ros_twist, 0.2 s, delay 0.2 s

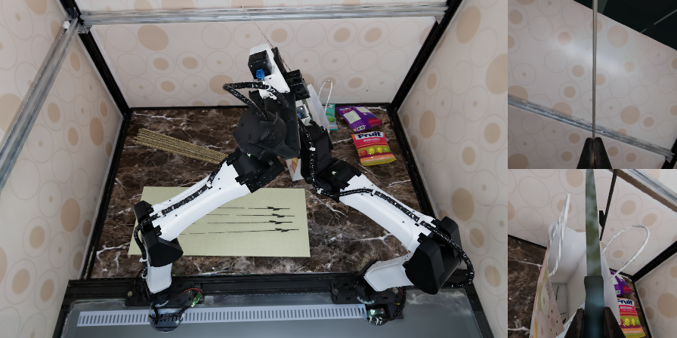R 388 -141 316, 95 -13 -27, 0 -89 45, 17. L 326 -20 603, 94 6 33, -7 -92 38, 1. Camera -172 27 985, 53 -1 -85, -1 -100 0

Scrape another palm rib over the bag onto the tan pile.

right_twist: {linear: {x: 0.003, y: -0.014, z: 0.000}, angular: {x: 0.00, y: 0.00, z: 0.00}}
right_gripper: {position: 0.000}
left_twist: {linear: {x: 0.011, y: 0.023, z: -0.046}, angular: {x: 0.00, y: 0.00, z: 0.00}}
left_gripper: {position: 0.000}
